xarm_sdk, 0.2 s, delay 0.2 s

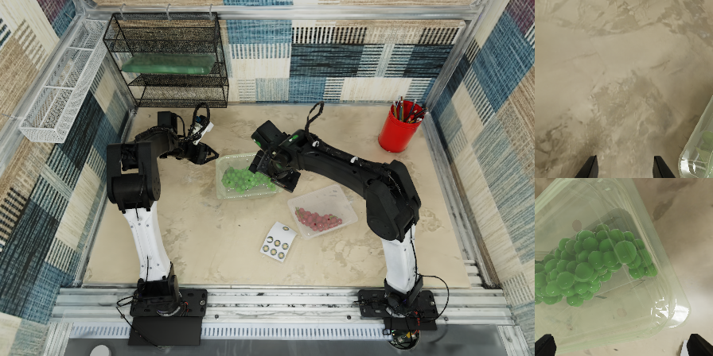R 334 34 119, 28 23 -93, -35 -88 -32, 90. L 474 234 51, 35 -63 -69, -63 -71 33, 38. Camera -186 28 925, 54 2 -84, 1 -100 -1
right.set_servo_cartesian([333.7, 33.5, 119.4, -161.0, -9.3, -24.9])
right.set_gripper_position(850)
left.set_servo_cartesian([474.3, 233.9, 50.9, 154.9, -40.1, -24.6])
left.set_gripper_position(360)

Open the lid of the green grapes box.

right.set_servo_cartesian([336.0, 35.0, 102.1, -160.9, -9.3, -23.3])
left.set_servo_cartesian([469.1, 223.8, 43.3, 155.3, -39.2, -24.6])
left.set_gripper_position(355)
